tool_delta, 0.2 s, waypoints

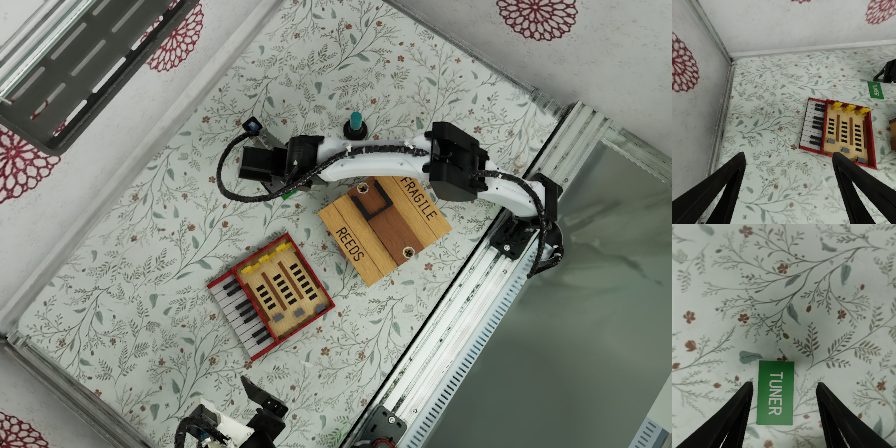R -126 938 309, -28 89 36, 77 -1 63, 63. L -173 757 -151, -57 64 51, 67 1 75, 89. Camera 985, 0 98 19, 100 0 0

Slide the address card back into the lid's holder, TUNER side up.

R503491509500504503501 L500500500500500500501
